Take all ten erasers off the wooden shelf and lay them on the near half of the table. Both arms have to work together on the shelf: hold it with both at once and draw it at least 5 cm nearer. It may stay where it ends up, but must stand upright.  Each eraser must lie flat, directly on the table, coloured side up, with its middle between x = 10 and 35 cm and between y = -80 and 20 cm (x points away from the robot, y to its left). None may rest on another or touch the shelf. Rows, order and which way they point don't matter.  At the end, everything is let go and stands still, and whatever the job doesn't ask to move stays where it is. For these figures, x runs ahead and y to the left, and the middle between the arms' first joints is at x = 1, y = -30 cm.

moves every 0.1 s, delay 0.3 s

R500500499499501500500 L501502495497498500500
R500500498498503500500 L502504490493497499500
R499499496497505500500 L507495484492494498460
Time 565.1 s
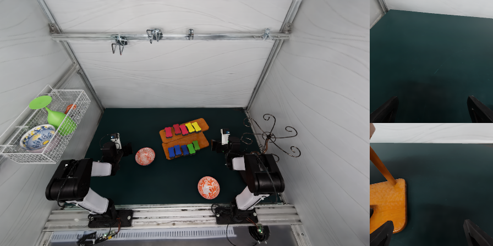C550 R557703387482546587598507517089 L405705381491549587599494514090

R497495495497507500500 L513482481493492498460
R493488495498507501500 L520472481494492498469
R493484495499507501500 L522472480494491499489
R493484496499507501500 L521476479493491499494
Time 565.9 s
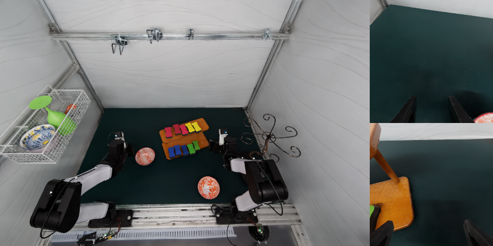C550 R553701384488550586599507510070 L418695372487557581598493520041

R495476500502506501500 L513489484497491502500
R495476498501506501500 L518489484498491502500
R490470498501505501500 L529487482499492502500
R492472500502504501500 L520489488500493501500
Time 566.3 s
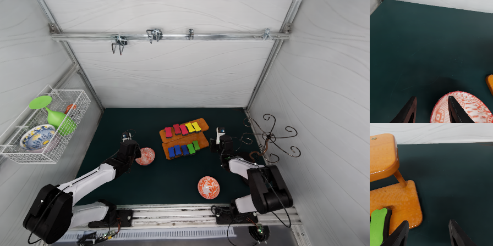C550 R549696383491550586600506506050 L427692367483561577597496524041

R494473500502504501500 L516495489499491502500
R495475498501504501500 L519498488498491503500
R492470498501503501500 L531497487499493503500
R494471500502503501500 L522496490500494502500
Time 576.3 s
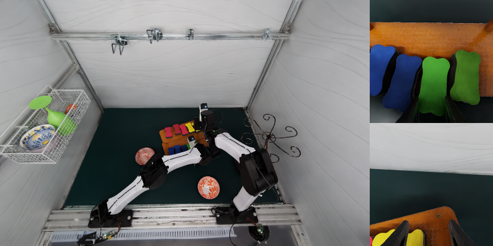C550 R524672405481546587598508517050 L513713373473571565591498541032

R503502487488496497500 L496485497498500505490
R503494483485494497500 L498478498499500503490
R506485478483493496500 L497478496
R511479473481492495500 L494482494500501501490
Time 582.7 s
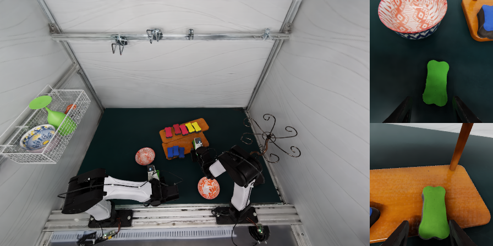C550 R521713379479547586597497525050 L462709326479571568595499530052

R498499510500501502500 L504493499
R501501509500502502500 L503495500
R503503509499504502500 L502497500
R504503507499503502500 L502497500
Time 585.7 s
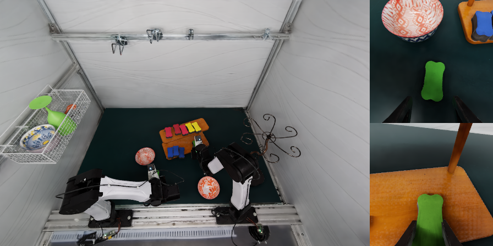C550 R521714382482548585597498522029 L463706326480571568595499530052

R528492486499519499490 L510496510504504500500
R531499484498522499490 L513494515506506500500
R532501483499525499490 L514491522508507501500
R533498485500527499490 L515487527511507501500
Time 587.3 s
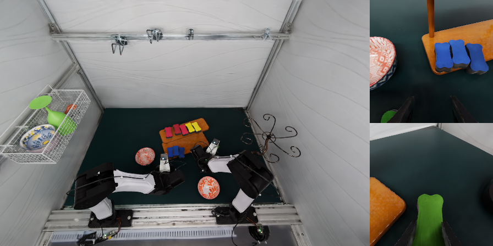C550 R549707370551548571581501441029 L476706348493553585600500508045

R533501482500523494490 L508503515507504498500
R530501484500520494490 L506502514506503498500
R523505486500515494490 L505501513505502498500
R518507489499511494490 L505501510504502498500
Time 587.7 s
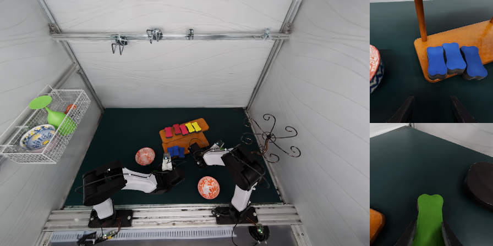C550 R556709368567548557564503423029 L479709352497549587600501503045

R513507491499507494490 L504501508503502498500
R511501494499504494490 L503500506502502497500
R508499496499502494490 L501501504501501497500
R506499497498501495490 L500502503500501497500
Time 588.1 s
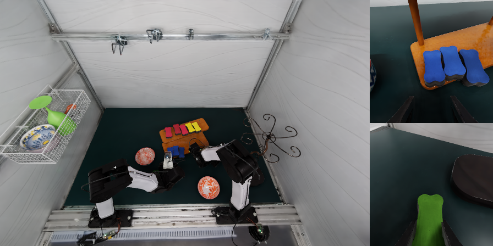C550 R560713366574548548553503415029 L480710355497546589600502502045

R504502497497500495490 L499504502
R503503498497499496490 L499506502499501498500
R502504499497499496490 L499506501498501498500
R503502498497499496490 L499505501
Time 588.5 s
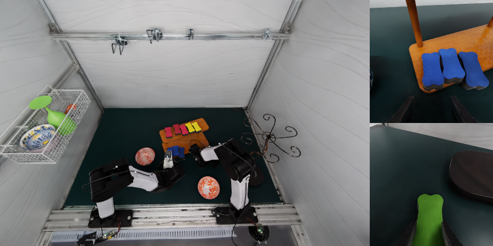C550 R561715365574548546552503414029 L480710356498546589600501502045

R503501497497499496490 L499504500
R503499497497499496490 L499503500
R504498496497499496490 L499503500
R504498496496499496490 L499503500
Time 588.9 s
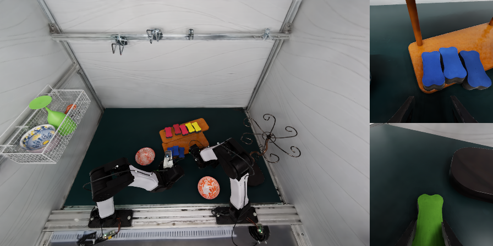C550 R560716366574548547552504414029 L480711357498547588600500502045

R504498495496499496490 L499503500
R504498495496499496490 L499502500
R504498495497499496490
R504498496498500497490
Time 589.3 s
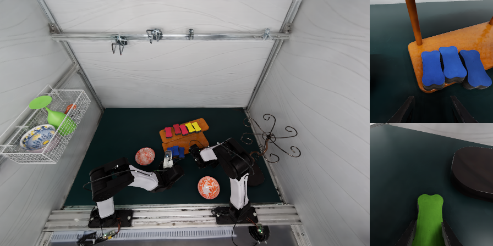C550 R560716366574548547552504415029 L480711357499547588600500501045

R503498497499500497490
R503498498
R502498499
hold
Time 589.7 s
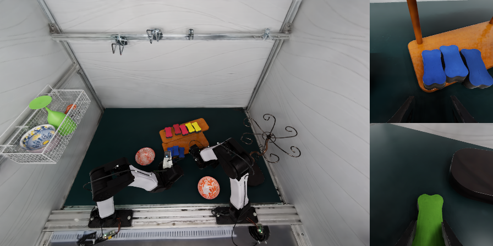C550 R561716365575548546552500415029 L480712357500547588600499501045

hold
hold
hold
hold
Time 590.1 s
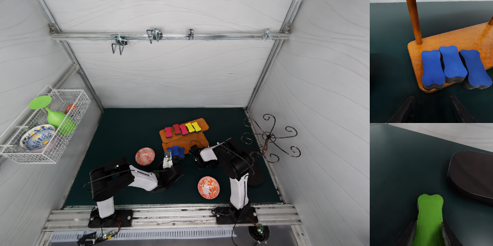C550 R561716365576547546552499415029 L480712357500547588600498501045

R500500500500500501526 L501500504
R500500500500500501525 L503500508500502501500
R500500500500500500516 L506500514500503500500
R499499500 L510497519501504499500
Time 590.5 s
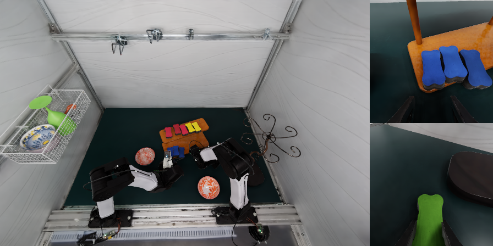C550 R561716365576547546552499415037 L479712357500547588600499501045

R499493497499501500500 L512496520501504498500
R500487494498501499500 L513495520501504497500
R499482494 L513494516501503497500
R496479498 L512494512502503497500
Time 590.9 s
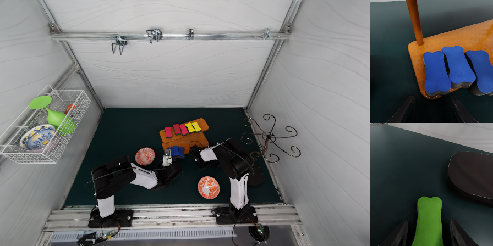C550 R562716364576547545552498415053 L478714361499549587600501500045

R493479501503501503500 L511494509502502498500
R493481501503501503500 L510494508502502498500
R494486501503501502500 L509494507502501498500
R493487502502500502500 L506494506502500498500
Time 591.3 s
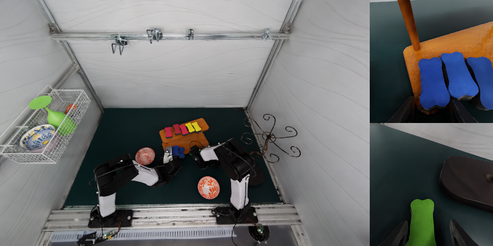C550 R562712362577546543551495414053 L479714364501549587600500498045

R492488504503499503500 L503495506501498498500
R491486505503498503500 L501495506501497498500
R491487506503498503500 L500496506501497498500
R492489505503499503500 L501496504501497499500
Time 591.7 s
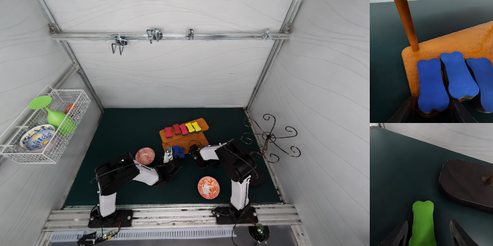C550 R562710362578546543551495414053 L479714365501548587600501498045

R493492505502499502500 L502497503
R494493504 L502496503
R494493504 L502495503
R494493504 L502495503
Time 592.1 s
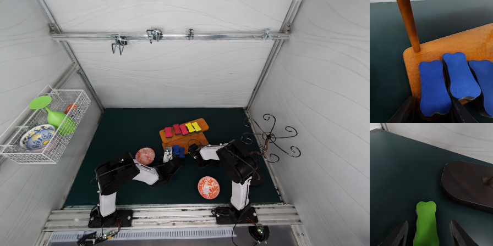C550 R561708363577546544551497414053 L479714366500549587600500499045

R494493504 L502496503
R495494503 L501497501
R498496501
hold
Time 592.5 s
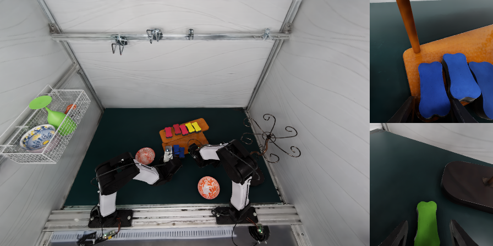C550 R560708363576546545552498414053 L479714366500548588600499501045

hold
hold
hold
L501500500500501500472
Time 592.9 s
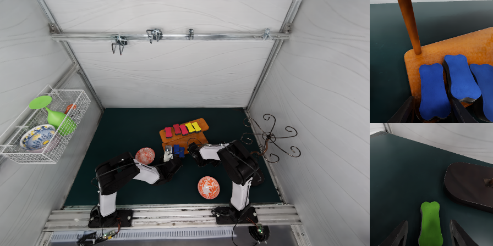C550 R559706364576546546552499415053 L479713367499548588600500502045

L501500500500501500472
L500500500500501500485
L501500500500501500489
L501500500500501499489
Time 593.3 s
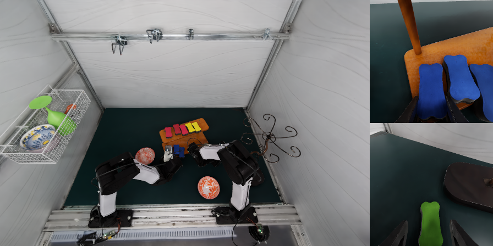C550 R559706364576546546552499415053 L479713367499548588600500502029

L501500500500501499489
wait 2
L499497498499501502490
L496495496498501504490
L494485495497500504490
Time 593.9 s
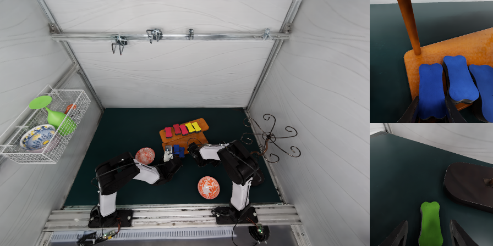C550 R559706364576546546552499415053 L479713367499547588600499502029

L494473495497500503490
L489464489497500503490
L485460482497500502490
L486472484497500502490
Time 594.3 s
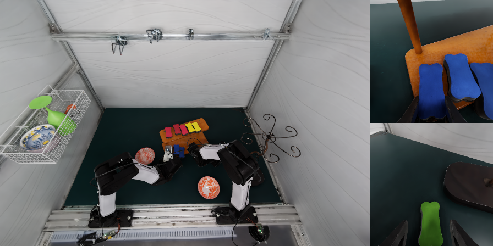C550 R559706364576546546552499415053 L478711366498549587600503501029

R497500500499499500500 L480479479495501504490
R494500500498497500500 L474485475493501506490
R491500500497496500500 L468482470493502506490
R484499500496492501500 L467476470493504505490
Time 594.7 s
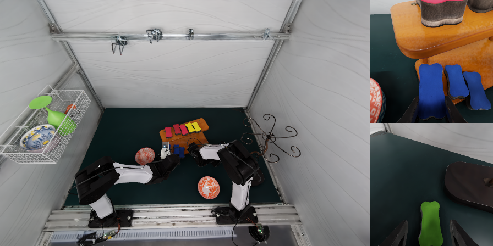C550 R559707364576547546552499415053 L476699363499549587600501500029

R478499500496490501500 L464478471493505505490
R476498501496489502500 L465484473492507507490
R470499501496487503490 L460490479493509508490
R465499501496485504490 L456493484494510508490
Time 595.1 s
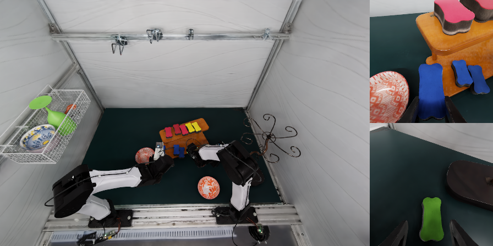C550 R556707363573549548557496418053 L468690355501552585600502497029

R463499501496484505494 L456495488496510507490
R462499501496483505500 L460495494498511505490
R463499500496483504500 L462497499499513503490
R464499499497484503500 L465499502500513502490
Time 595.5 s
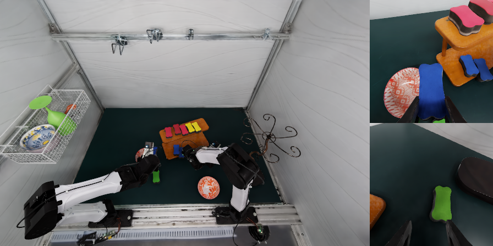C550 R546706363563553556569494428043 L455684351505555584599505491029

R463500497497482503500 L469498505503514500490
R461500496497481503500 L474496509505516498490
R467500497498483503500 L482495509506515498490
R465501497498482504500 L485495511508517498490
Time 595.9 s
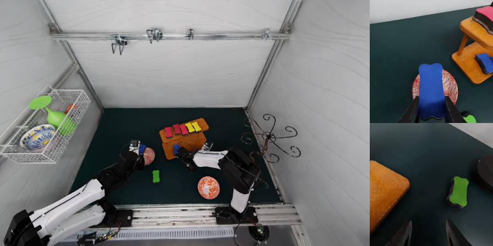C550 R535705362551557564581494441043 L439682352509554584599505486029

R464503496498480503500 L486496512510519498490
R467502497498483503500 L488496510509516498490
R465502497499482504500 L488499510510517499490
R465502497499482505500 L491503511510520500490
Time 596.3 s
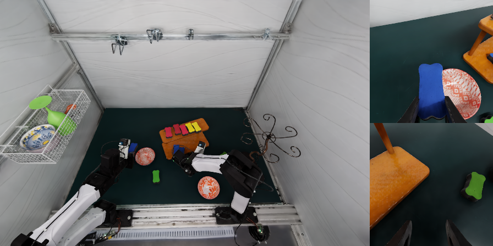C550 R526706359538561570590493457043 L426684356514552584598504481029

R467503496500483505500 L487506511510518500490
R465503497500482505500 L491512508510519500490
R464504497501482505500 L496514507511521501490
R465504497501482506500 L497517506511521501490
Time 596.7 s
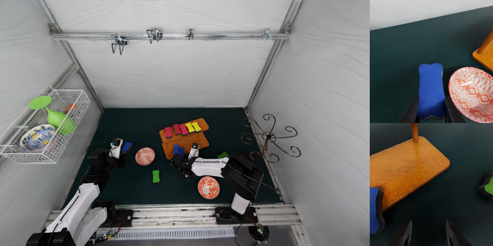C550 R517707357524564573596493474043 L416690359520550584597504475029

R465504498501482506500 L500521504510519501490
R466503500501483506500 L506519502511518501490
R468502501502484506500 L509517501510516501490
R474500501502488506500 L507505501510512501490
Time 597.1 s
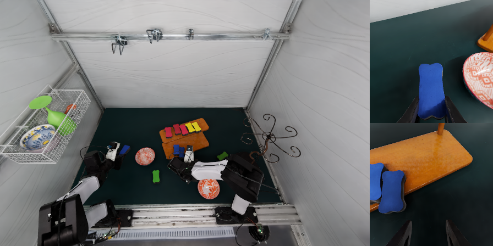C550 R509710355511565575599494491043 L411701360532550581593502463029

R477502502502490505500 L506501502510509501490
R478502503502491505500 L505502502508506501490
R479504503502491505500 L505508500505505499490
R483506502501492504500 L504506499504504499490
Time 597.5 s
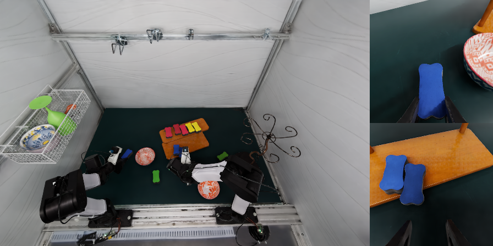C550 R504711354500566575600496503043 L412708360540547579588504453029

R487507503501495502500 L503502499503503499490
R491507504501497502500 L503501499502502498490
R494507505 L503503497500501497490
R496506506501500501500 L503505496499500497490
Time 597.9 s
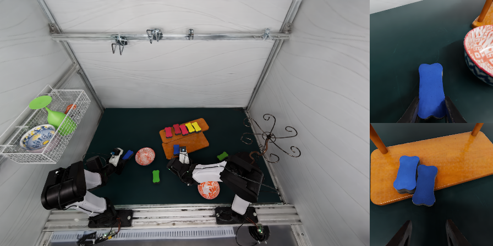C550 R500711355493565575599499510043 L413712360541547578588504452029

R497507506 L502506495498499496490
R497507506 L501505496498499496490
R497505506 L501503497498499497490
R496503506 L501501498
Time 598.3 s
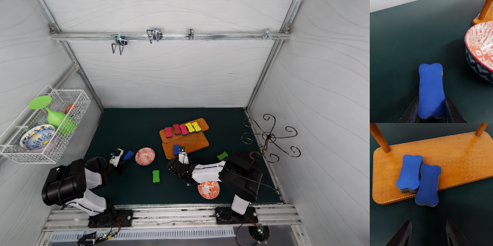C550 R500712355493565575599498511043 L413714360541547578588503452029

R496503506 L501499498
R496503505 L502499498
R496503506 L502499498
R496503505 L502499498
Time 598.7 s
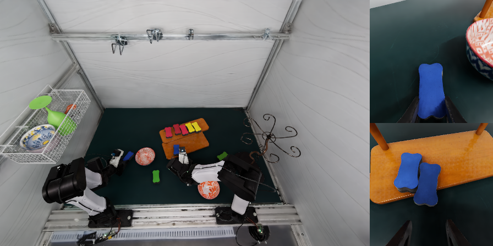C550 R500712355493566575599497511043 L413715360541548578588502452029

R497501503 L502499498
R497500501 L501499499
R498499500 L501498500
L501498500
